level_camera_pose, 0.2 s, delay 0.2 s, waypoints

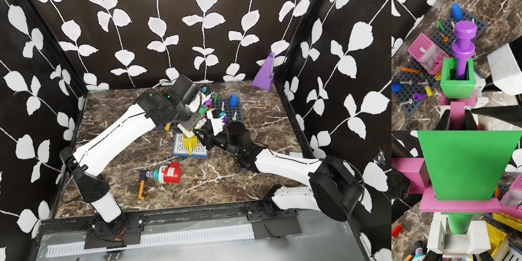R 1 670 444, -80 21 57, 60 40 69, 31. L -18 585 450, 31 79 53, 68 21 -71, 13. Camera 880, -1 84 55, 100 1 0
R500667361420521557560540569031 L495646362531579553568521429013

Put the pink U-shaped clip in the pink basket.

R500668361421521557560540569000 L495646362530579553567522429000
